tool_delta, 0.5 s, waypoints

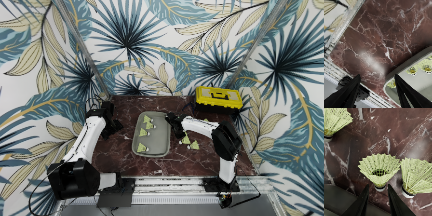R 135 763 360, 13 97 20, 38 13 -92, 40. L -289 639 302, -11 99 12, 71 0 71, 74. Camera 798, 1 78 62, 100 -2 0

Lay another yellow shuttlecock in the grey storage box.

R500502521498502499472 L500500500500500500501
